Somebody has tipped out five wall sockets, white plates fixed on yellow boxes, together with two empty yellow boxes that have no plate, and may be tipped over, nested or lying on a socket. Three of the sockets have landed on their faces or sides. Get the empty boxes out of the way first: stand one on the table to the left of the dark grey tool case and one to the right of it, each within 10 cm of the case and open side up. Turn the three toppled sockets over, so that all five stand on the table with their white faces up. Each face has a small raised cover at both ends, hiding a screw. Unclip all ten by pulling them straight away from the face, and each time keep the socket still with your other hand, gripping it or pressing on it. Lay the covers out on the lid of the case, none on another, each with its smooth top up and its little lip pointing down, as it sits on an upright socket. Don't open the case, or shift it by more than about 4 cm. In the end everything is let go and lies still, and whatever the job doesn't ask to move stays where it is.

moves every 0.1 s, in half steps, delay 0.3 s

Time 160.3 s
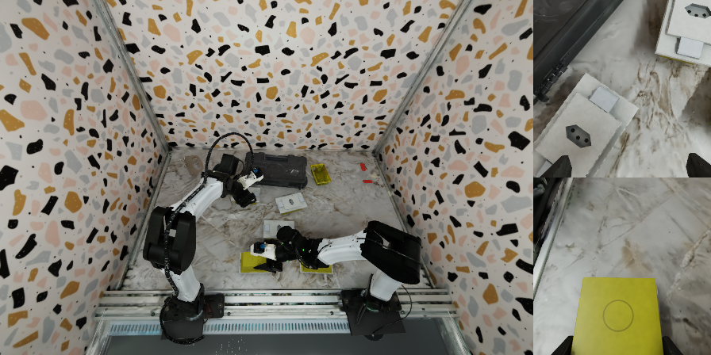C552 R494709313419558493492502600057 L490689372545583533556503417075

R506370502478508506500 L440466494502502494500
R489352517470516522500 L456466502504500495500
R490374541449532527500 L479476511507502498500
R500400560432546525500 L491486518508502501500
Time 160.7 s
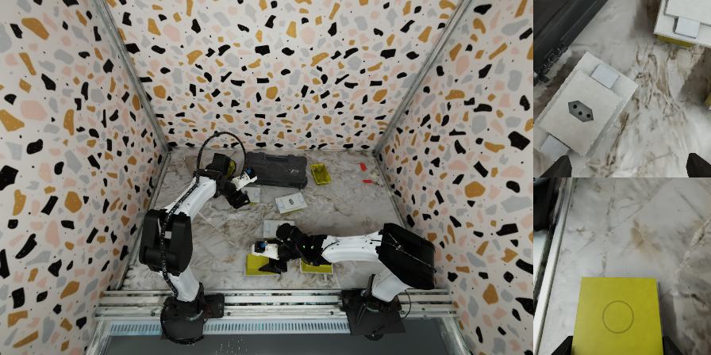C552 R499705311427567489494511599057 L483688369545584530555500417075

R507414576420556522500 L497484518508502501500
R507416580418560524500 L497484518509500499500
R504414583417562525500 L497484518509500499500
R505416586418562524500 L497484518509500499500
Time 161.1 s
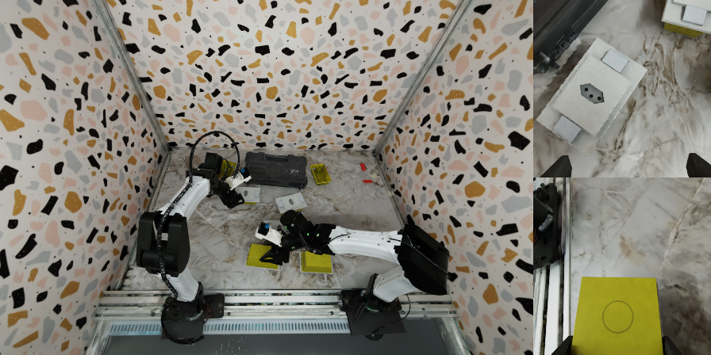C552 R502696317424564487514536592057 L479688369545584530555500417075

R505420586416560523500 L497484518509500499500
R507420586418560524500 L497484518507500498500
R510422585418560522500 L498486516506500500500
R512422584418560522500 L497488514
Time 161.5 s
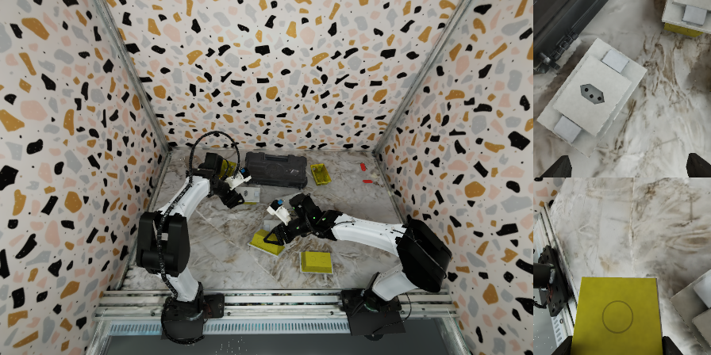C552 R507692330419558491543570557057 L479687369545584530555501417075

R513424587419560520500 L514478514520510488520
R515424588419560520500 L529468514532522478520
R517428588420560518500 L549456506554536467511
R518428586420560518500 L562446494569548461500
